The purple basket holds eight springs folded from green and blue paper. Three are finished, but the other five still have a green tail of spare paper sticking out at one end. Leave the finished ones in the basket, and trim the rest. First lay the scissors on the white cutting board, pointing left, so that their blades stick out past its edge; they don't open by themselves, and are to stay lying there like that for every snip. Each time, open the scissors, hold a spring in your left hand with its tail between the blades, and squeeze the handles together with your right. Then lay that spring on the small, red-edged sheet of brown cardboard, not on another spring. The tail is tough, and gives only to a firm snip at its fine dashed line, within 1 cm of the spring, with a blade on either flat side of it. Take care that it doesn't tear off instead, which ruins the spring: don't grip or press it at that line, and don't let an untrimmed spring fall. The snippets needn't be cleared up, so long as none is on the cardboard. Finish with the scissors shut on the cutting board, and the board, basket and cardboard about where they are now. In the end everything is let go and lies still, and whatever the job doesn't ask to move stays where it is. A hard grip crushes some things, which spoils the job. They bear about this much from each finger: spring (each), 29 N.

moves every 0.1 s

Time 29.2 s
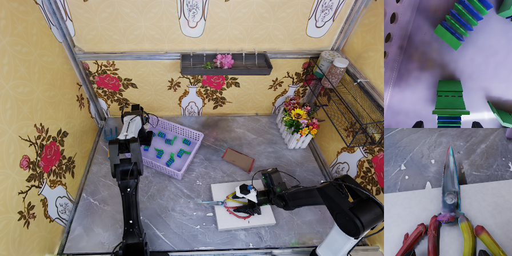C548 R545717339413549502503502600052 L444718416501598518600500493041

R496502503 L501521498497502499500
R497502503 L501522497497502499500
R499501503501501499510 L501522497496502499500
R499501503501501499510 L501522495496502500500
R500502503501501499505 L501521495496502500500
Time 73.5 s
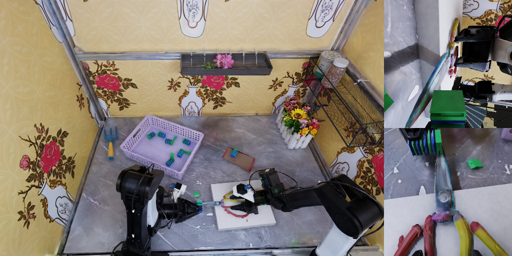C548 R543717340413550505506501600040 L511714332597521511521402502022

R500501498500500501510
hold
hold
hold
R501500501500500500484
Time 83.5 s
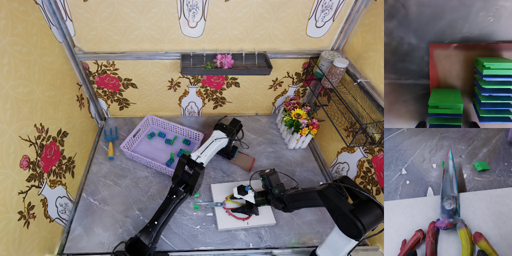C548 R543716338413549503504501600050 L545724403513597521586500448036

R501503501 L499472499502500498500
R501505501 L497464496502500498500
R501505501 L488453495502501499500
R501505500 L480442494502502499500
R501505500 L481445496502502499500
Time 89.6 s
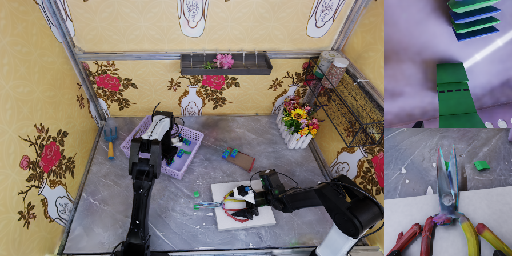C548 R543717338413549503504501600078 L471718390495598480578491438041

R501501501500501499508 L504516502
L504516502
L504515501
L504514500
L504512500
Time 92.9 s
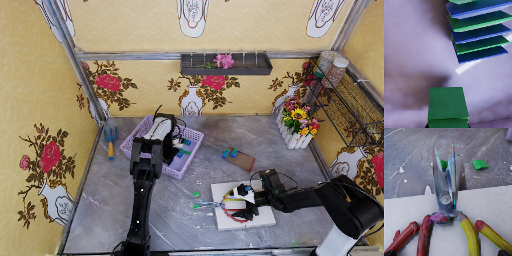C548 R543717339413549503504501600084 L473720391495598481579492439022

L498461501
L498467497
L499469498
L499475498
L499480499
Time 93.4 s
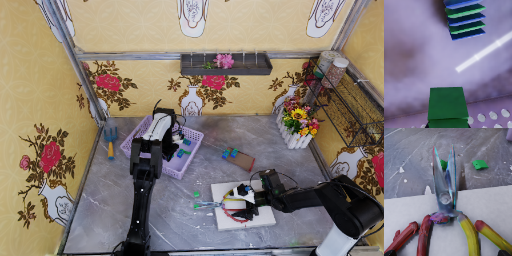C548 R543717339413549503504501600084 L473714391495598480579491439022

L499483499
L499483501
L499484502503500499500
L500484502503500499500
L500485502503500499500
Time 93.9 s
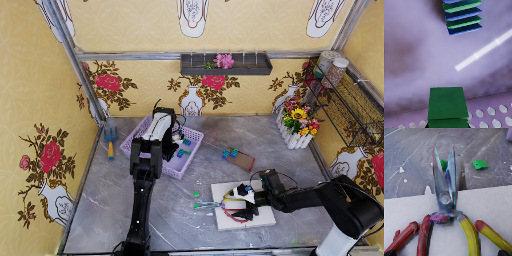C548 R543717339413549503504501600084 L473713391495598480579491439022

L499487502503500499500
L499490502
L499496501
hold
L500503500
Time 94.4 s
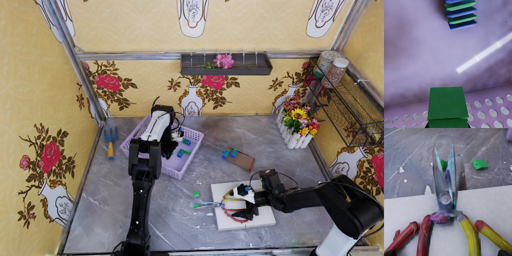C548 R543717339413549503504501600084 L473709391496598482579492439022

L500503500
L500503500
L500503500
L500502500
L500502500
L500502500
L500502500
L500502500
L500502500
L500502500
L500502500
L500502500
L500502500
L501492498502499500500
L502482495505498499500
L505462486509495498500
L509441480514493497500
L514444473512489498500
L517460467507486498500
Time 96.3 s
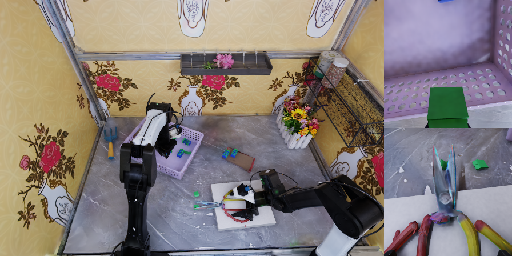C548 R543717339413549503504501600084 L473695383499600492582496443022

L520481464500485498500
L519498461495484499500
L518503461493483500500
L518502459493482500500
L515498471497486500500
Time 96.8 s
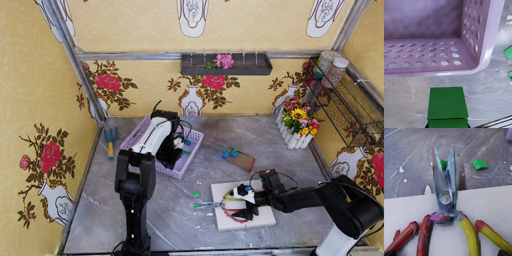C548 R543717339413549503504501600084 L479694368501599483590492456022

L514500471497485501500
L514504469497485501500
L516508462495484502500
L514505472497487501500
L514508474499486501500
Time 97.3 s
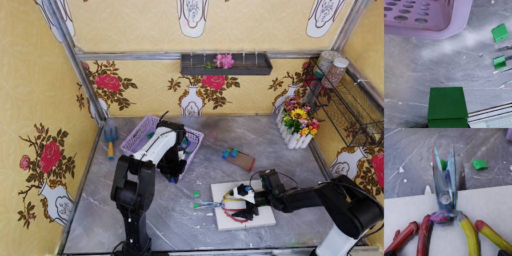C548 R543717339413549503504501600084 L484697354501597475595491470022

L514512473501485501500
L514516466500484501500
L514511475501487500500
L514515479502487500500
L514521479502486500500
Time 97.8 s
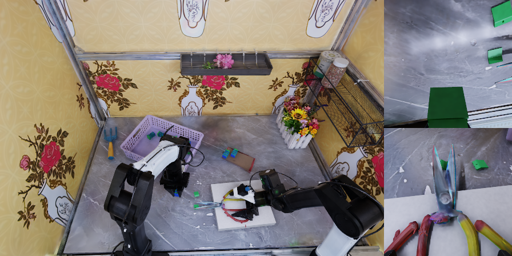C548 R543717339413549503504501600084 L488704340504596473599492485022

L514527473501486501500
L513520481502488500500
L513519488503489499500
L513519491504490499500
L511521489503491500500
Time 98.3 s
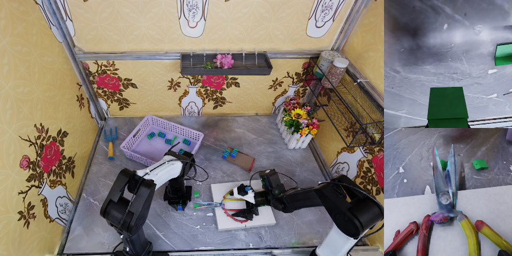C548 R543717339413549504504501600084 L491714331506596472600493496022

L511519490502492500500
L510515494503492499500
L508509498503494499500
L508506499502495499500
L509504500502496500500
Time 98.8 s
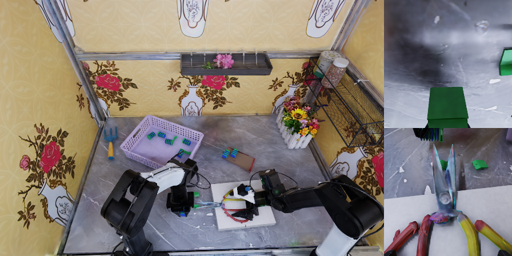C548 R543717339413549504504501600084 L494719328508596474600492501022

L509505498501497500500
L509506496500497501500
L507506496500497501500
L507505496500497501500
L506505496499498502500
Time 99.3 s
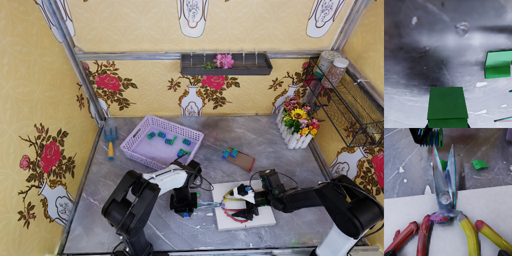C548 R543717339413549504504501600084 L497720328509597476600491502022

L504504497
L502504498
L501503499
L502503499
L502503499
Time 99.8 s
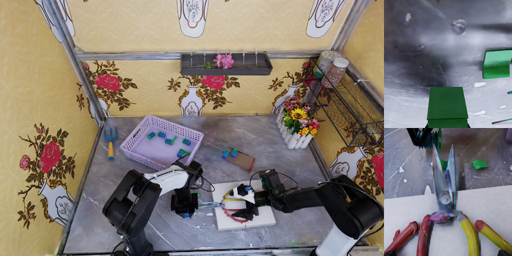C548 R543717339413549504504501600084 L498720327509596475600491503022

L501503499
hold
hold
hold
hold
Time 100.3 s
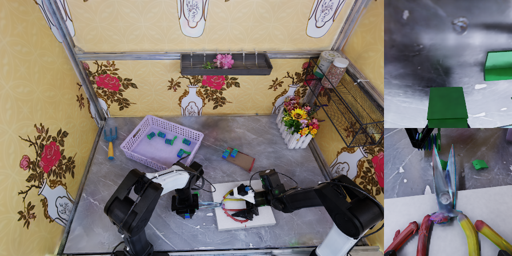C548 R543717339413549504504501600084 L498721327508596474600492504022

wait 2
L501500501
L503501501
R500500500500500500489 L506502501
R500500500500500500489 L509503502
R500500500500500500485 L511502503
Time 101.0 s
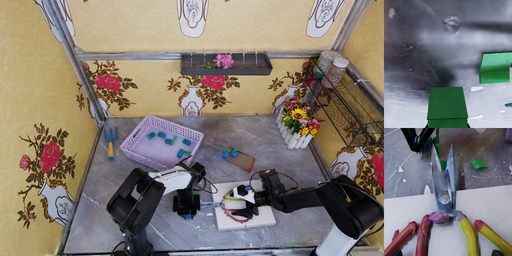C548 R543717339413549504505500600072 L500722326507596474600493503022

R500500500500500500491 L512501504
R500500500500500500492 L512499505
L512499504
L512499503
L512499501
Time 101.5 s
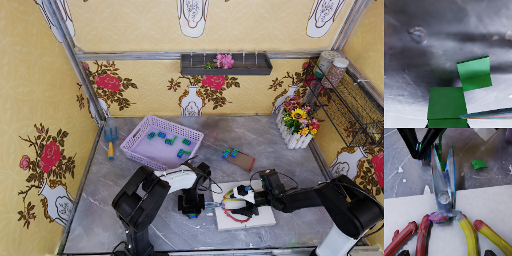C548 R543717339413549504505500600062 L504722328507596475600493503022

L512499501
L512498501
L509498501
L509498500500498499500
L509499500
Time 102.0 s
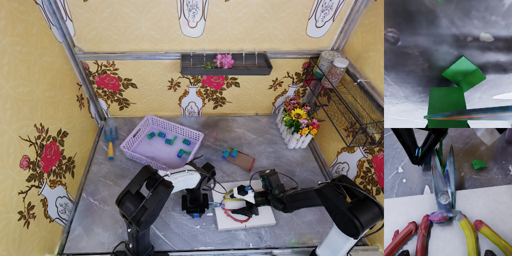C548 R543717339413549504505500600062 L508722328507597475600494503022

L509499500
L508499501
L506499501
L505499500
L504499500
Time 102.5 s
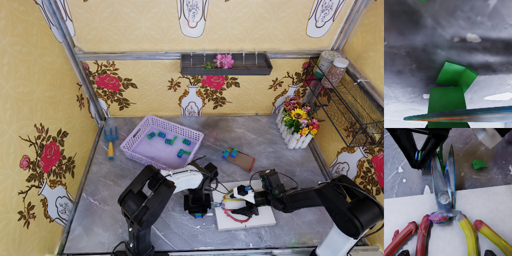C548 R543717339413549504505500600062 L509722328507597475600494504022

L503499500
L502499500
L502499500
L502499500
L502499501
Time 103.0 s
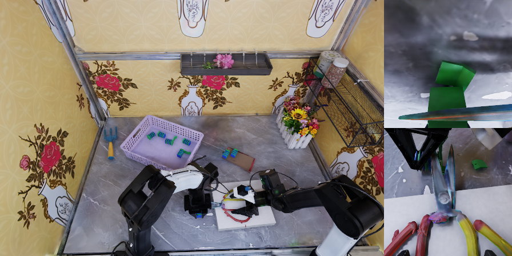C548 R543717339413549504505500600062 L510722328508597475600493505022

hold
hold
hold
hold
R500500500500500500467
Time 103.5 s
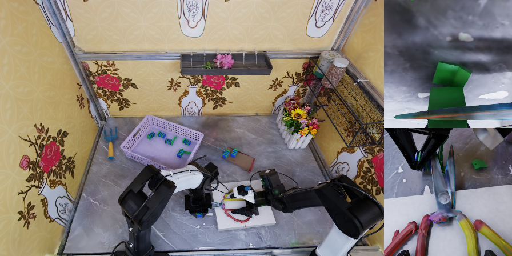C548 R543717339413549504505500600054 L510722328508597475600493505022

R500500500500500500467
R500500500500500500483
R500500500500500500484
R500500500500500500485 L502501499
R499500501500500500492 L502501500
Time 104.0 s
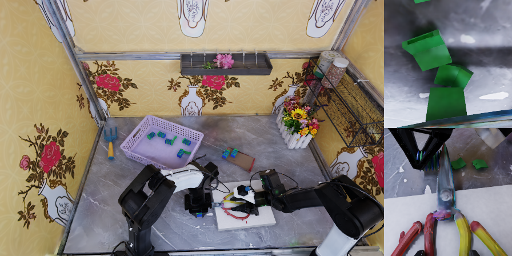C548 R543717339413549504504501600037 L510722328508597475600493505021

R500500501500500500492
R500500501500500500492 L499500498
R500500501500500500515 L498500498
R499500500500500500515 L498500498
R499500501500500500510 L497500498
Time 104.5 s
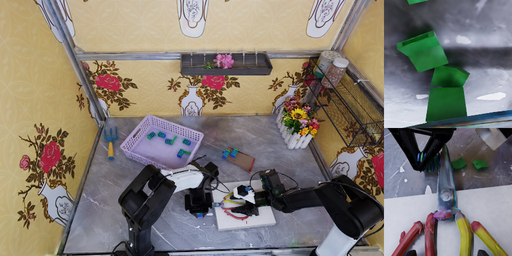C548 R543717338413549503504501600051 L511722328509596475600492505021

L497500498
L498500499
hold
R500500501500500500483
R500500501500500500483
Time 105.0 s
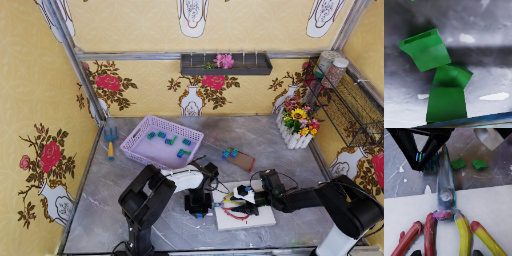C548 R543717339413549504504500600043 L510722328509596475600493505021

R500500501500500500491
hold
hold
hold
R499500500500500500507
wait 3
L501499496
L501499492
L501495486
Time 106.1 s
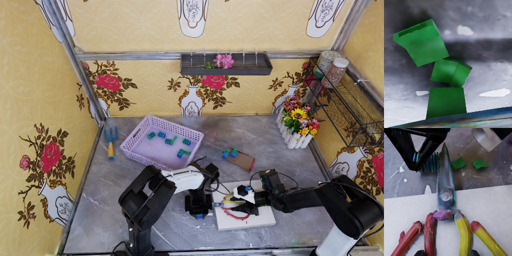C548 R543717339413549503504501600037 L511722326508596474600493503021

L499492481
L499479487
L499469493500497500500
R501500500 L502463507502497500500
R502500500500501500500 L506461519504498499500
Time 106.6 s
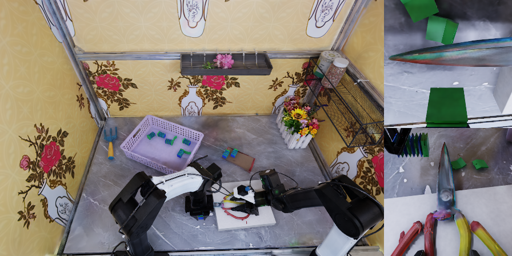C548 R543717339413549503504501600037 L511714323509597476600491501021

R502500500 L505468520504498499500
R503499500500502500500 L505479526505499500500
R504499500500503500500 L506489533506501501500
R505499500499504500500 L511494541508503500500
R505499499500503500500 L508500532506502500500
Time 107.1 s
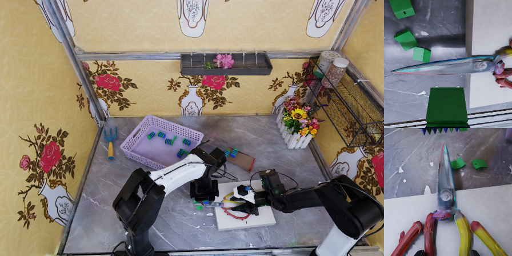C548 R543717339413549504505501600037 L517704335512598484599487500021

R505499499 L509502532506504500500
R505499498 L513501536508505500500
R505499498 L520499546510506499500
R505499499 L515501537509505499500
R504498499 L516502536509506500500
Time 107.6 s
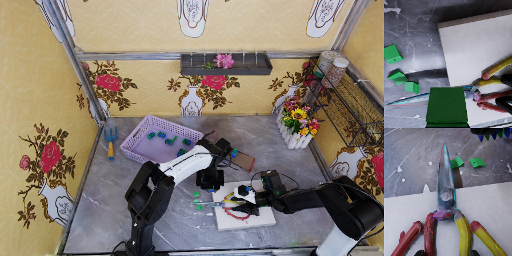C548 R544717339413549506507501600037 L523703347513599492599487492021

R503498499 L518503538510507500500
R501498499 L525502545511508499500
L519504535509506499500
L521506534510507499500
L523509535511508500500
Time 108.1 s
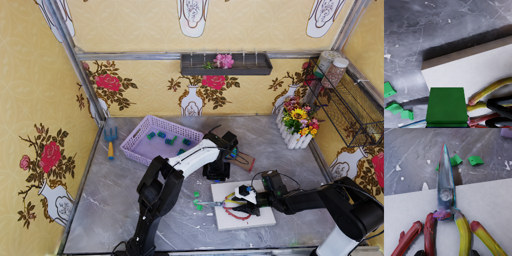C548 R545717339414550507508501600037 L530703358512599500598488482021

L531511542512509499500
L525511535510507499500
R499499500500500501514 L527511532511508499500
R499499500500500501507 L530511532511509500500
L537512537513510499500
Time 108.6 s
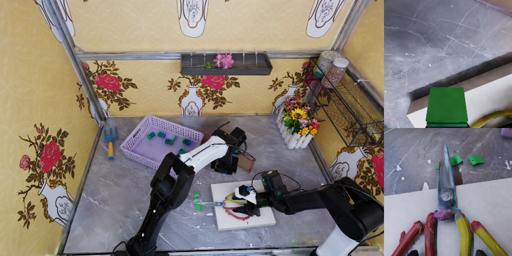C548 R545717339414550507508501600048 L538705367513599507596490472021

L530512531511508499500
R498498500500499501506 L529513529511508499500
R496498500500498501506 L532512530511508499500
R495497500500497501500 L540512535513510499500
R495497500500497501500 L532512528511508499500
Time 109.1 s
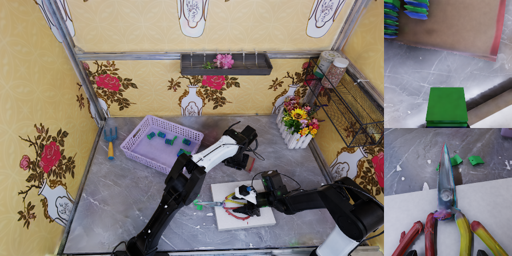C548 R545717339414550506508502600050 L553709378516597518591493459021

R494497500501497501500 L529514524510507500500
R494496500501496501500 L526514522509507501500
R494496501501496501500 L529512524509506500500
R494496502501496501500 L524514519508506501500
R494496501501497501500 L514514513505504502500
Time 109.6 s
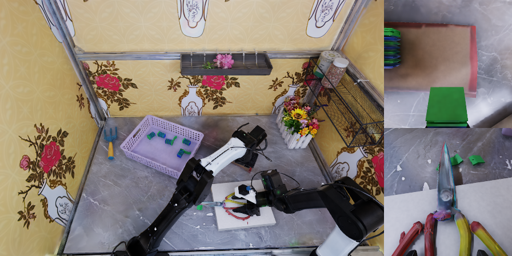C548 R545717339414551506508502600050 L563712384519595525587496450021

R494496501501497502500 L508516510503503502500
R495496501502497502500 L506516509503501502500
R495496501502497502500 L505518509503501501500
R495496501502497502500 L506518508
R495497501501497502500 L507517509
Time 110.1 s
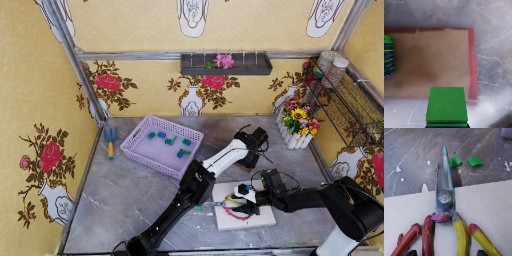C548 R544716339414550505507502600050 L564715385517595526586499448021

R496498499 L507517509
R498499498 L507517509503500500500
R499499498 L506515509
L507512509503500499500
L507510509503500499500
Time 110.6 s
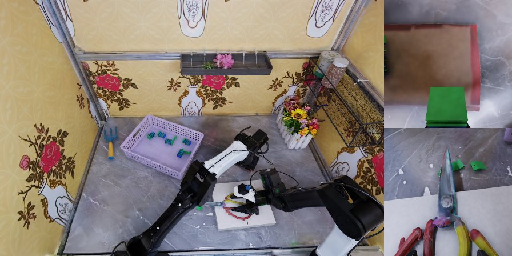C548 R543716339413549504505501600050 L565718385516595525585500448021

L506510509503500499500
L504510508
L504509507
L504509507
L504508506
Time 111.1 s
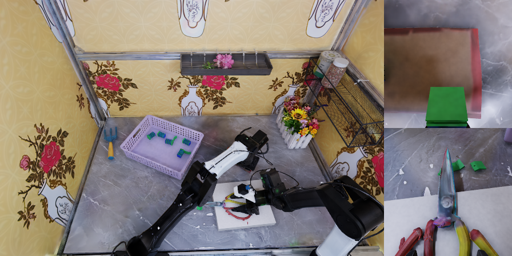C548 R543716339413549504505501600050 L565719386516595526585500448021

L504504505
L503499504
L502499503
hold
hold
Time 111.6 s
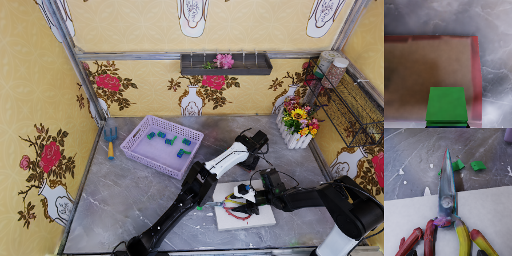C548 R543716339413549504505502600050 L566720387517595528585500448021

hold
L500501500
L500502500
L500504500
L500506500
L499507500
L498508499
L498505499
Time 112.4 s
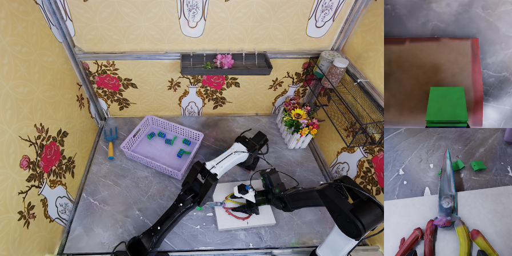C548 R543716339413549504505502600050 L567722388517594528585500448021

L498504499
L498504498499500501516
L497504498499500501516
L497503498499500501510
L498501499
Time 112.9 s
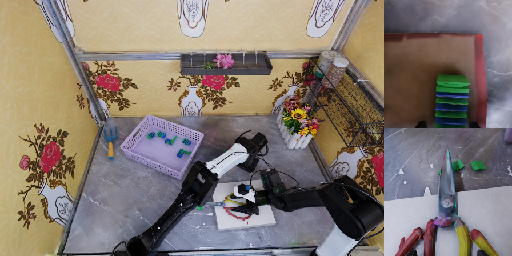C548 R543716339413549504505502600050 L566724387516595527585500448036

L500496500
L501495500
R500501500 L501489500
R499503500 L500483500501500498500
R499504500 L499470499
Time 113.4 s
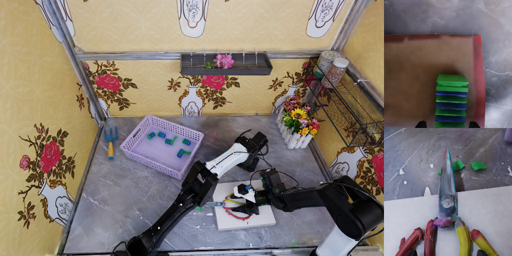C548 R543716339413549503505502600050 L566723387516595527585500448036

R498505500 L498459497502500498500
R499505500500499500500 L489448500503500496500
R500504500 L480444504504499495500
R500502501 L480450504503499495500
L477456514505498493506
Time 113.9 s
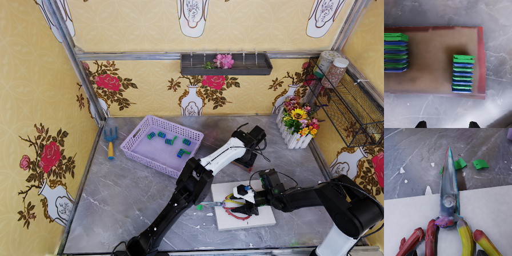C548 R543717339413549503504502600050 L561712386516595528585501448036

L471467518504498493506
L463475515503499494500
L474475514503500493500
L477470516505500492505
L478468516506500492505
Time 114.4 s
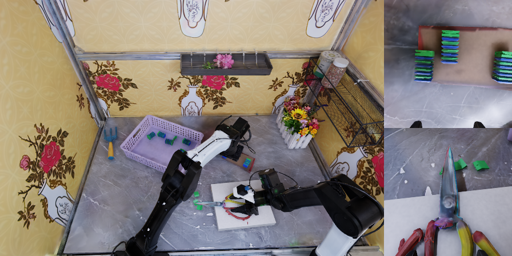C548 R543717339413549502504502600050 L547706392517594531587500452044

L470470514506500492500
L475472513505499493500
L474471515506499493505
L474470516506499493505
L468472514506499494500
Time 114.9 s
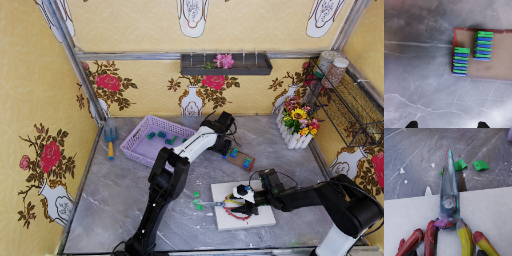C548 R543717339413549502503501600050 L533701396520592534589498454051

L474474512505499494500
L473473513506499494505
L472474513506500494505
L466474513506499494500
L473475512506499494500
